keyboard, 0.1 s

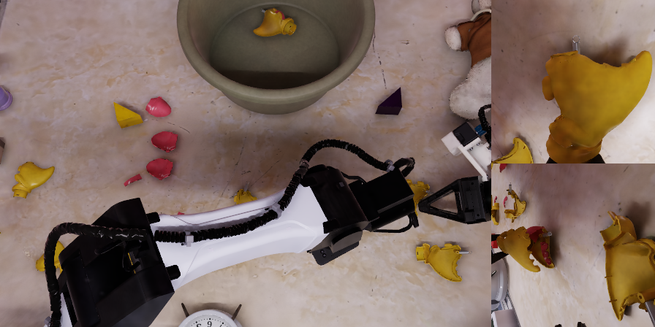R 254 791 257, -83 55 6, 54 79 28, 11. L 75 788 234, -3 95 31, 46 29 -84, 21. Camera 850, -4 92 39, 100 4 0

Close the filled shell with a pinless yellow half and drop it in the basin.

R> x1 L> a1 f2 x6
